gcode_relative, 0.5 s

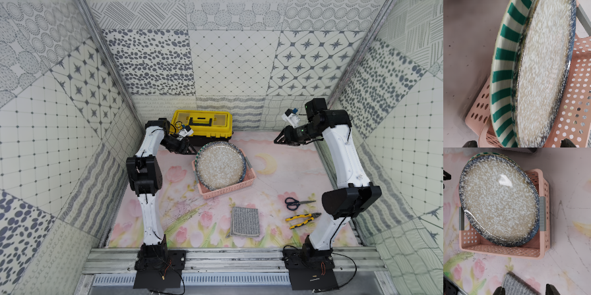R 387 -189 307, 30 57 -77, 26 -82 -51, 30. L 451 206 147, 3 -72 -69, -53 -60 61, 55. Camera -117 60 882, 63 -1 -77, -1 -100 1

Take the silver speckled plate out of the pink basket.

T1 G91 G1 X0.0 Y0.0 Z0.0 A-0.1 B-0.1 C-0.1 S29.7
T2 G91 G1 X-0.3 Y-0.4 Z1.1 A0.1 B0.0 C-0.2 S55.0
